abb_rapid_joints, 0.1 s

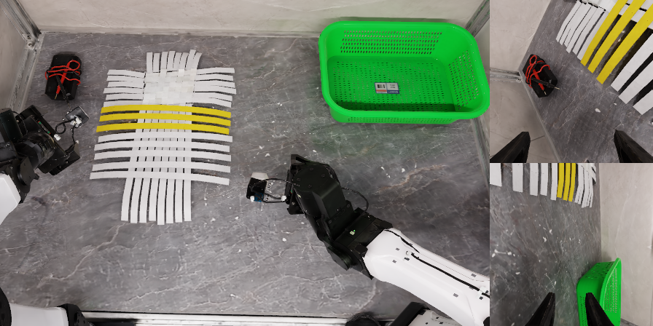R joints 41 78 34 8 21 -60, 320 -108 123, 81 22 -54, 57 -11 81, 28. L joints 17 90 48 -2 14 68, 409 387 107, 74 -3 -67, -56 -56 -60, 81. Camera 4 -2 859, 40 -1 -92, 0 -100 1
T_ROB_R: MoveAbsJ [40.9,77.7,34.1,7.7,21.5,-60.0], vmax, fine, tool0;
T_ROB_R: g_MoveTo 27.8;
T_ROB_L: MoveAbsJ [17.2,89.6,47.5,-1.9,14.3,68.0], vmax, fine, tool0;
T_ROB_L: g_MoveTo 80.5;

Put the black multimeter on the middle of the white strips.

T_ROB_R: MoveAbsJ [27.2,69.0,31.6,1.0,10.5,-77.4], vmax, fine, tool0;
T_ROB_R: g_MoveTo 28.5;
T_ROB_L: MoveAbsJ [17.0,105.4,69.7,-14.1,10.7,48.3], vmax, fine, tool0;
T_ROB_L: g_MoveTo 88.2;
